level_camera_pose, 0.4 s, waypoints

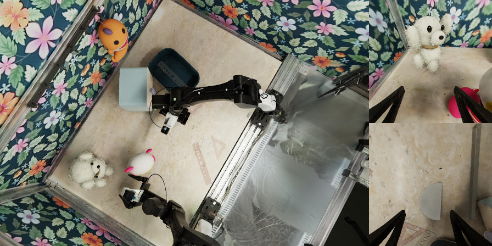R -52 1036 131, -10 96 -25, -90 2 43, 83. L -258 987 -179, -88 29 38, 40 3 91, 92. Camera 1088, 0 99 10, 100 0 0
R487759283490596475410502543083 L436747205412529538540503591092

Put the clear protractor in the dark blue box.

R487770283489596475410501543083
